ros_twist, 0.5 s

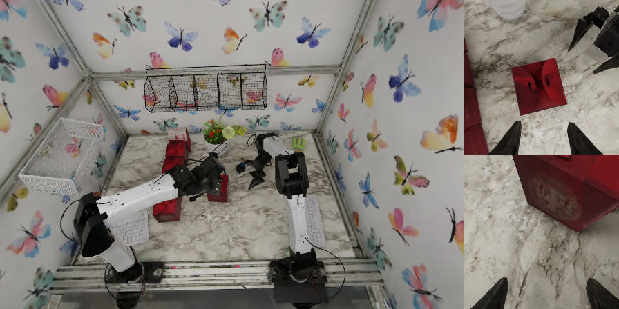R 374 -126 52, -33 54 -78, 87 50 -3, 81. L 283 12 185, 53 -18 -83, -29 -96 2, 50. Camera -147 -82 893, 63 2 -78, 0 -100 -3

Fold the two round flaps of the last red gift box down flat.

right_twist: {linear: {x: -0.001, y: 0.000, z: 0.001}, angular: {x: 0.00, y: 0.00, z: 0.00}}
right_gripper: {position: 0.082}
left_twist: {linear: {x: -0.012, y: -0.015, z: -0.003}, angular: {x: 0.00, y: -0.02, z: 0.03}}
left_gripper: {position: 0.050}
